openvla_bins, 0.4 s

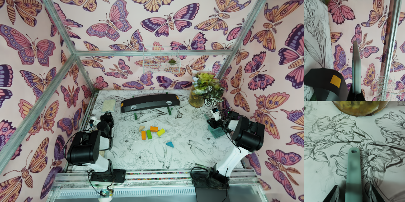R 473 157 1017, -29 -7 95, 92 -28 26, 46. L -307 74 882, -17 -74 64, 1 -66 -76, 3. Camera 898, 1 -63 -77

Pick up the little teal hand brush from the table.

128 127 128 129 128 127 110 128 128 128 128 128 128 0
